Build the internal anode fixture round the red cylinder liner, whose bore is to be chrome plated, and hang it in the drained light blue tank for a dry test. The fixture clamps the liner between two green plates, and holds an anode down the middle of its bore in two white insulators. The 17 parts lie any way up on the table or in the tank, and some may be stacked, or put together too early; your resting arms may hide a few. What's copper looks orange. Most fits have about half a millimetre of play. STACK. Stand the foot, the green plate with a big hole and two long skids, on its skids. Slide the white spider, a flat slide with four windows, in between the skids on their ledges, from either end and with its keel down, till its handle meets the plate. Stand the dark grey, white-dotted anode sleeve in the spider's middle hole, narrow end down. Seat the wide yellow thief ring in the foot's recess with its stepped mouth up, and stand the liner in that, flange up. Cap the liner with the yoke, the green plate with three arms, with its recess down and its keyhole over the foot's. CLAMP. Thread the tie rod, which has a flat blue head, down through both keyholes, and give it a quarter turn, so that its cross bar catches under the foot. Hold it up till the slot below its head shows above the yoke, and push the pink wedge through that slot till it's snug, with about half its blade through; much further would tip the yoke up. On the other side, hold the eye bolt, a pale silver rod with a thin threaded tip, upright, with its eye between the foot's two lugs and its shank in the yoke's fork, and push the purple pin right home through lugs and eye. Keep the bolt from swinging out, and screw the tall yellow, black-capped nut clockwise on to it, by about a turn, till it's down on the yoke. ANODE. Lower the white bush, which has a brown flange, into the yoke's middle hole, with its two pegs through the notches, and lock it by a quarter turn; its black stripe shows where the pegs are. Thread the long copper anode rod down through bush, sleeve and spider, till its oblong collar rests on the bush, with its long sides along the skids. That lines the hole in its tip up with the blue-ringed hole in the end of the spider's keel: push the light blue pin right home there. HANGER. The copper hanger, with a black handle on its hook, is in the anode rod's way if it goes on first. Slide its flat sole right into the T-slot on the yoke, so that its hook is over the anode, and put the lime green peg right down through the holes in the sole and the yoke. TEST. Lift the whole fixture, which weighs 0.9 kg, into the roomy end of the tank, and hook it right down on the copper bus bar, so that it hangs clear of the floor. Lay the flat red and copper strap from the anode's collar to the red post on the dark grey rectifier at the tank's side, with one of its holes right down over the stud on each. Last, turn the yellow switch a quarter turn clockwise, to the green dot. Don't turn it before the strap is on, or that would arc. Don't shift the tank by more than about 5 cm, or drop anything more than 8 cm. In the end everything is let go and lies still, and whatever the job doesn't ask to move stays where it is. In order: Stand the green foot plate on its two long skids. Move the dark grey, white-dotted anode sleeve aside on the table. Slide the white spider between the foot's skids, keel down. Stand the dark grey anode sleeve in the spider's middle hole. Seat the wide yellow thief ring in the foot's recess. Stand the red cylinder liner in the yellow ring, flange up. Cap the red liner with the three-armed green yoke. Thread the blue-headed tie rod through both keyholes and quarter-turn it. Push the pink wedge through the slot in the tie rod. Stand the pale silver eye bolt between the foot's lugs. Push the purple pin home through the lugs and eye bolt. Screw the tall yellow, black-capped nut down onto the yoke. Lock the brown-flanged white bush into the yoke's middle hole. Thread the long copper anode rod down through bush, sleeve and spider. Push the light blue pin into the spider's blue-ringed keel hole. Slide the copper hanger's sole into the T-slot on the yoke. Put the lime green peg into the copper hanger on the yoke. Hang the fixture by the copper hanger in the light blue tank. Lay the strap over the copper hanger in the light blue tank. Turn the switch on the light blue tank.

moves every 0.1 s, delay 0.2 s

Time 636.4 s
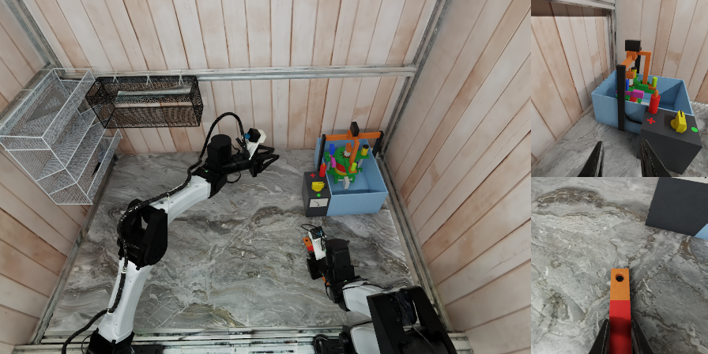C551 R533720352475566571594499535020 L504670415590512541541500409032

R498474513506500501490
R498470512506500501490
R498466512506500501490
R498460512505501501490
